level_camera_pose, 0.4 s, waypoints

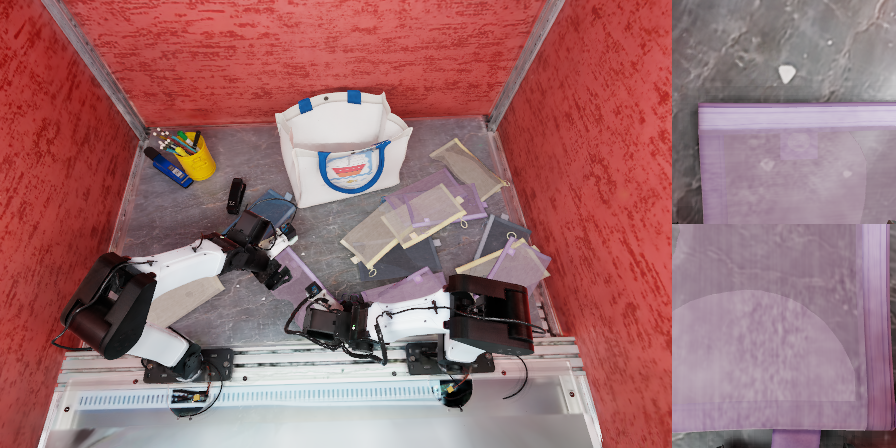R -17 919 211, -27 91 32, 76 -1 65, 50. L -160 903 351, 36 91 19, 65 -10 -75, 91. Camera 934, -1 88 47, 100 1 0
R496730303473591532576499565050 L460726338536591519565490425091

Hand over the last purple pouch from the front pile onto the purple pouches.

R496731303473591532576500565050 L460730337536592518565490425092
